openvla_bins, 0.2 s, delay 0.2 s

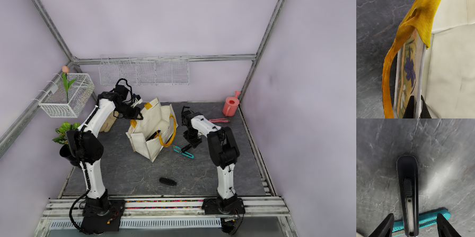R 86 158 935, 2 65 76, 58 61 -54, 57. L -223 -2 890, 51 39 76, 83 1 -56, 5. Camera 878, -2 -63 -78

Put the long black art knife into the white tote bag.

128 129 129 127 128 128 160 128 128 128 128 128 128 0
